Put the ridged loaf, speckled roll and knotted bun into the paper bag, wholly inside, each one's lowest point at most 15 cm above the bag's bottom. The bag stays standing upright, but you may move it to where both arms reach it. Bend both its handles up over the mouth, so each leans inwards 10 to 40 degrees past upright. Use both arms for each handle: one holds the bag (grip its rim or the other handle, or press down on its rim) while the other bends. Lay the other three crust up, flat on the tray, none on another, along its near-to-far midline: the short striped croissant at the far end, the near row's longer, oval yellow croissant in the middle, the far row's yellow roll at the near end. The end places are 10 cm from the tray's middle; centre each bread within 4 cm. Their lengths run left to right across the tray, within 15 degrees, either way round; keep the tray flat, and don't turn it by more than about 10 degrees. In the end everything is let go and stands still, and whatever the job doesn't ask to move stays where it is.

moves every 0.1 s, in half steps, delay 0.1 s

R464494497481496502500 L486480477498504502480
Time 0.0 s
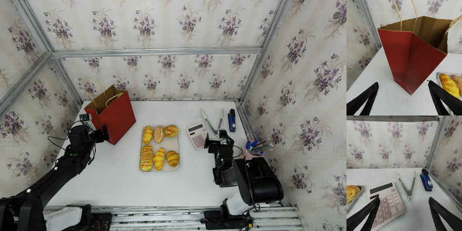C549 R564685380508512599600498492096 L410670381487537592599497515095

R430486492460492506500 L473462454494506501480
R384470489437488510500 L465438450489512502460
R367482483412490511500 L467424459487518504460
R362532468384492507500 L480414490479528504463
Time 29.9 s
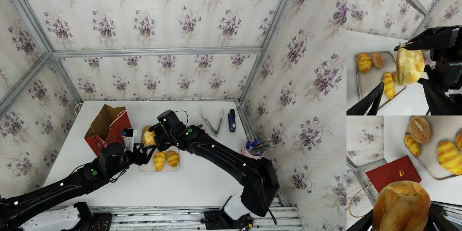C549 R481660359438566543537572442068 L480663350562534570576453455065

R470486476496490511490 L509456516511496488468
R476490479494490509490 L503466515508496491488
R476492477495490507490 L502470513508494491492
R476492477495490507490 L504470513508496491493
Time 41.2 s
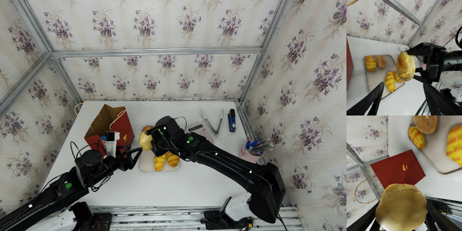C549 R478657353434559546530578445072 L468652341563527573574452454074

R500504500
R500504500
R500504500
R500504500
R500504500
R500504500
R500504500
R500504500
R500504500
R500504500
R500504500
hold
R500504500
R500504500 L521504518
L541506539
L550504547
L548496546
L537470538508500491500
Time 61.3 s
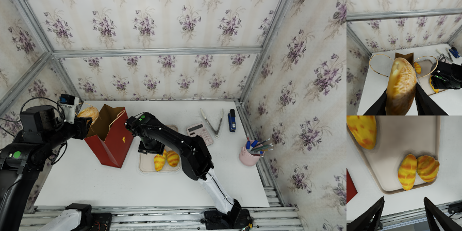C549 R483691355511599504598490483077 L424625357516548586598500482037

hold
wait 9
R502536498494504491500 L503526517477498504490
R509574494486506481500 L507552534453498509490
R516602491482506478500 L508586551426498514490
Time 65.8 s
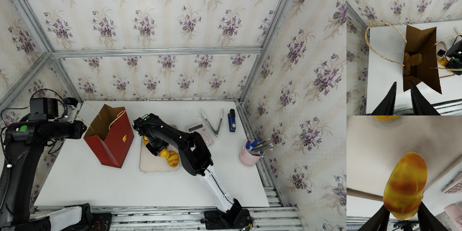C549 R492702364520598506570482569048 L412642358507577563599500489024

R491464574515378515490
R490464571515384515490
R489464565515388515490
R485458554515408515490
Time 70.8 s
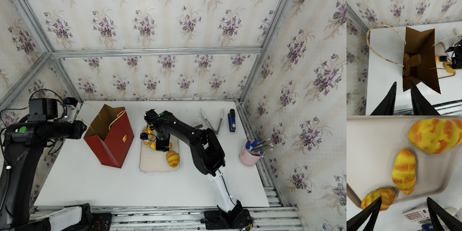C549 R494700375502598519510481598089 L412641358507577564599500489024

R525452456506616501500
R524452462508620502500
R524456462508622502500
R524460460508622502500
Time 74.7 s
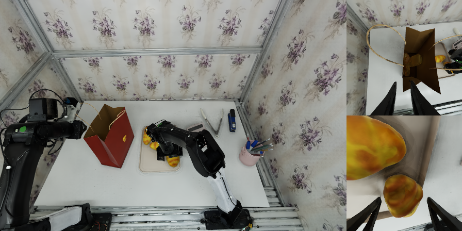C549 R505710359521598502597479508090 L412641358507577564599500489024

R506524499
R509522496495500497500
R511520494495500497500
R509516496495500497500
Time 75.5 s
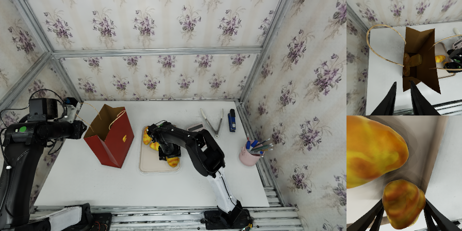C549 R505713360520598502598480508066 L412641358507577564599500489024

R502502498498500498487
R500500498498500498487
R500500498498500498487
R500474498
R502446498
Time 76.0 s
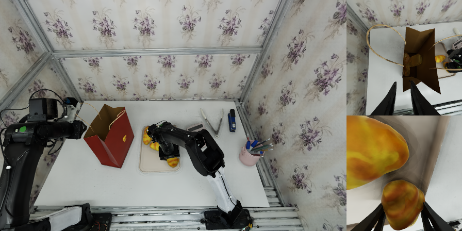C549 R505713359520598502598480508060 L412641358507577564599500489024

R502404498
R500370502
R498370508504492503490
R500382510504484501490
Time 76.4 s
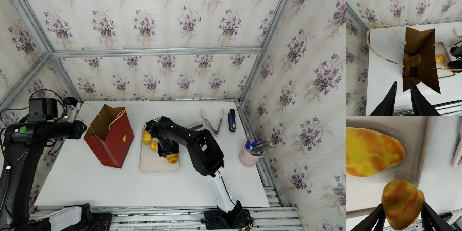C549 R504703361521598501597479509060 L412641358507577564599500489024

R498418528506460499490
R492444549508440500490
R482474578511414496490
R474492599513398495490
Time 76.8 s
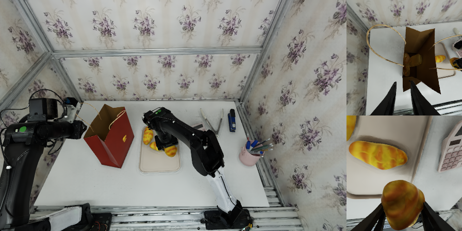C549 R502693365519598506594480527060 L412641358507577564599500489024

R467502614515386495490
R460498620516380499490
R452492627520376502490
R448488628522374504490
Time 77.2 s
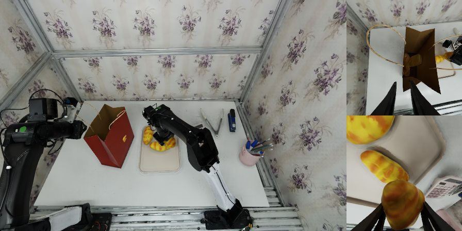C549 R498696379515598516568478570060 L412641358507577564599500489024

R447488624522378504490
R444488617520380504490
R449486594517400506490
R455484571515418505490
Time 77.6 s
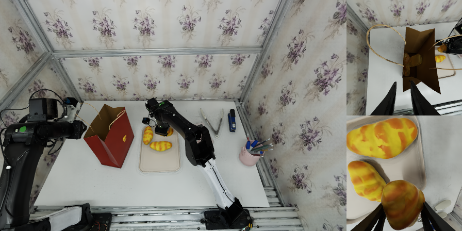C549 R493698397503596527521473594060 L412641358507577564599500489024

R468478538511446506490
R473474523509466508490
R479472512509482508490
R480474510509490508490
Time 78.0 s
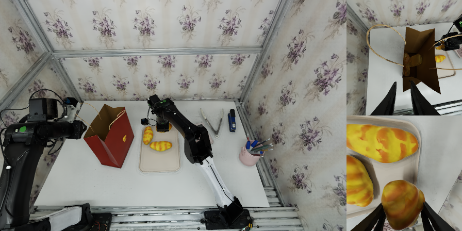C549 R490699403496596529496471596060 L412641358507577564599500489024

R482476509507494507490
R484476511506496509490
R487476512506498509490
R490484508505500507490
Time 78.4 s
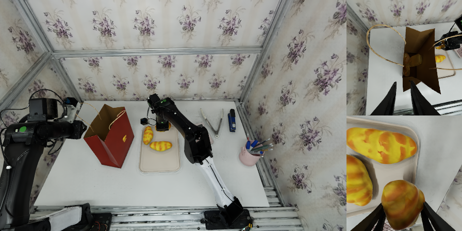C549 R489698404494595530493470595060 L412641358507577564599500489024

R493488505
R495490503
R498490502
R500490502
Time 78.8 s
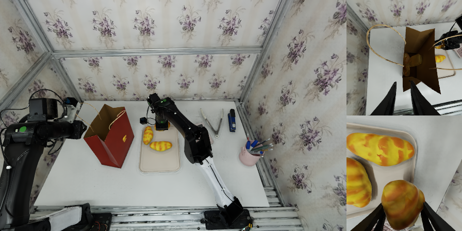C549 R488697404492595530493469595060 L412641358507577564599500489024

R500492502
R502492500
R500492500
R500492500
R500492500
R502492500
R500492500
R500492500
R500494500
R502494498
R502496498
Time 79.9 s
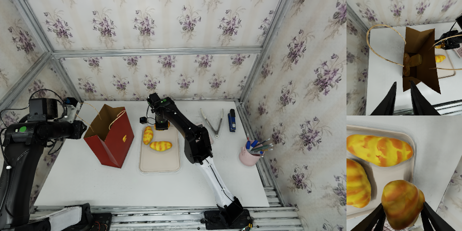C549 R488697405491595531494468595060 L412641358507577564599500489024

R502496498
R502496498
hold
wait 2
R500506498
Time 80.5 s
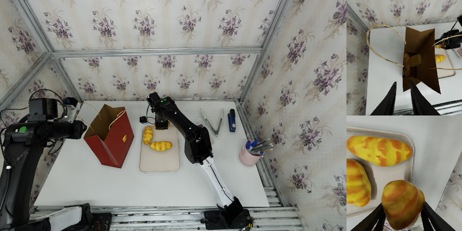C549 R488696405491594532494468594060 L412641358507577564599500489024

R502506498
R502506498
R502536498495500495490
R501564496489498492490
R502586498487500491490
R502606498484500489490
R500616498482500488490
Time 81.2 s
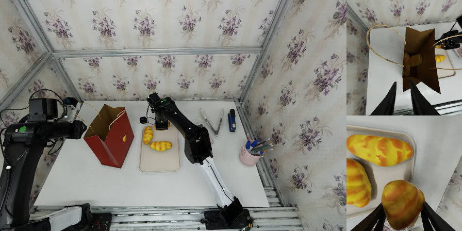C549 R488698404492595530494469595060 L412641358507577564599500489024

R500614498484498489490
R500582498489498492490
R500552500493498495490
R498540500495498497520
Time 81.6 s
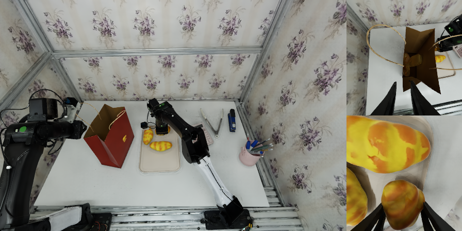C549 R488708404496597525493475596060 L412641358507577564599500489024

R500540500495500497520
R500542500495498497515
R500542500495498497500
R500502492498498498500
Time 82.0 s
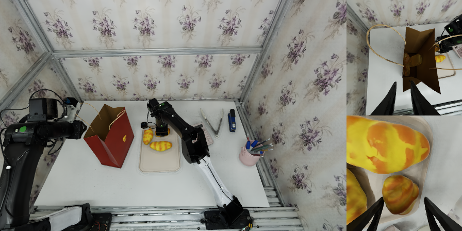C549 R488709404496597525493475597079 L412641358507577564599500489024

R499454484504498503500
R496414479507508507500
R495384476507518514500
R480380478507548526500
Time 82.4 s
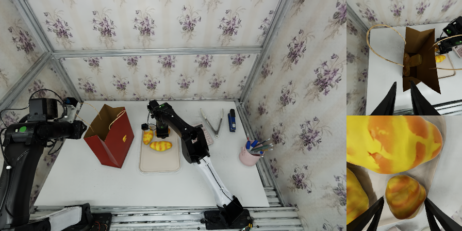C549 R490709402497597523494477597079 L412641358507577564599500489024

R468394475502572533500
R461422472494592540500
R459444469487602542500
R462470468481608543500
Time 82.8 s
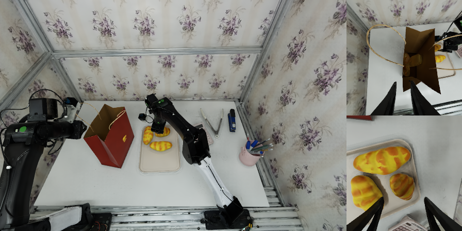C549 R485697401491596527529476593079 L412641358507577564599500489024

R464480468479612543500
R460482474479614543500
R458480475481614543500
R458476477483612544500
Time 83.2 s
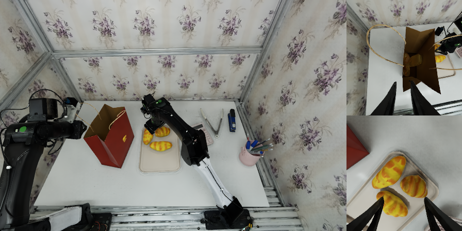C549 R481695397487596525575494566079 L412641358507577564599500489024

R457476481485610544500
R464468487488592538500
R467450493497576534500
R475442501505550527500
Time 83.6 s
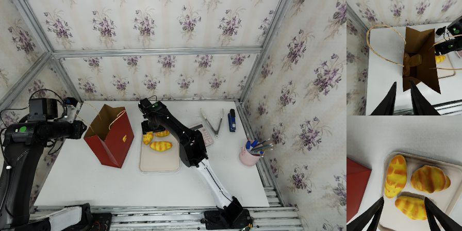C549 R476699394485596522597510522079 L412641358507577564599500489024

R484444501506530520500
R487448502507516514500
R489452502508508510500
R491454502509504508500
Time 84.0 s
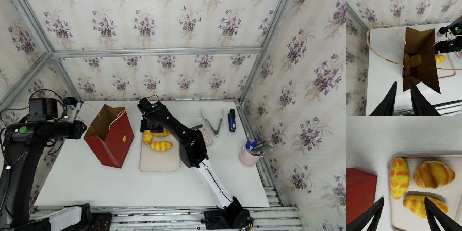C549 R475698394482596523598517506079 L412641358507577564599500489024

R491454502509502506500
R491456502509500506500
R491462502509500506500
R496476499505500503500
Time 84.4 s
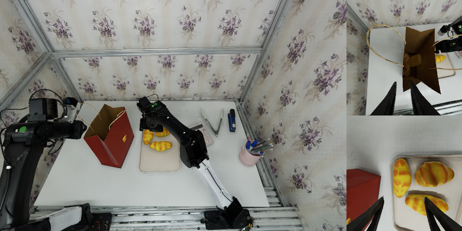C549 R473694394480595525598519505079 L412641358507577564599500489024

R500492502
R504512501
R504522499
R504522499
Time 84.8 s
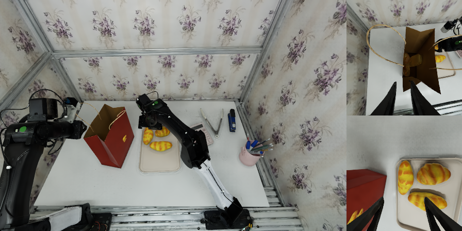C549 R473689394478593528597522506079 L412641358507577564599500489024

R504522499
R504520501
R504516501
R502516500
R502514500
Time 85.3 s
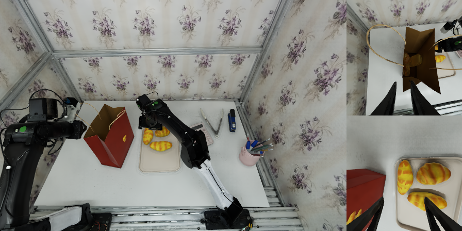C549 R473690393478594528598521506079 L412641358507577564599500489024

R502512502
R502512502
R502510502
R500506502
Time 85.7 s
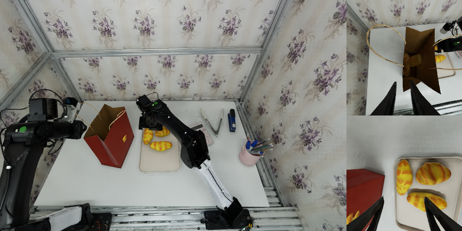C549 R473691393479594527598520505079 L412641358507577564599500489024

hold
hold
R500496502
R500494502
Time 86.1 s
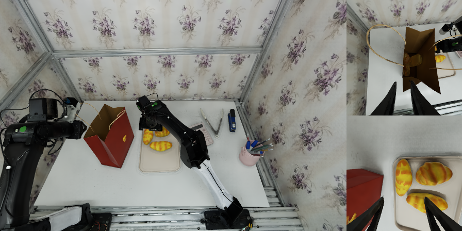C549 R473693393480594527598520505079 L412641358507577564599500489024

R500494502
R494518491494498501500
R486542481485496501500
R481564482484496501500
R478576487485496501500
R477572493489496502500
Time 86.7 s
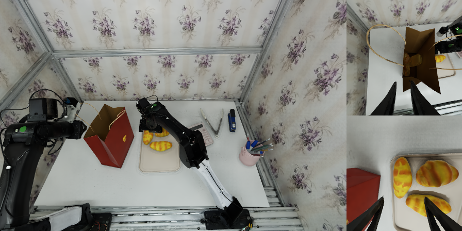C549 R473699393481595523598518505079 L412641358507577564599500489024

R476564497491496502500
R476564499491496502500
R476566499491496502500
R478540498495498505500
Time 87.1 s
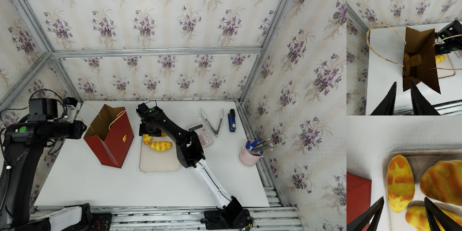C549 R471710394482597519598517505079 L412641358507577564599500489024

R482516496497498505500
R487504495
R487502495
R487504493
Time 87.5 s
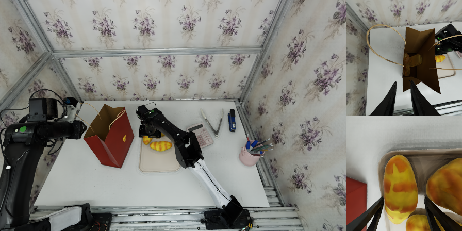C549 R470713394482597518598518505079 L412641358507577564599500489024

R489504492
R491504492
R493504493
R493504493498498502460
